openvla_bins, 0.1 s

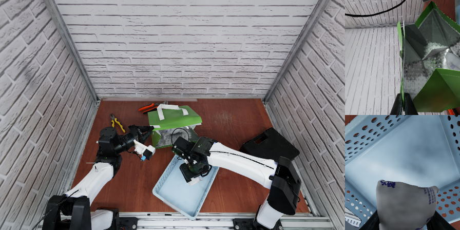R 85 259 781, -5 60 80, 89 -33 30, 51. L -95 61 775, 81 -42 42, -7 64 77, 2. Camera 886, 1 -63 -78

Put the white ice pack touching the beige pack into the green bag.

127 120 126 136 130 154 64 128 128 128 128 128 128 0
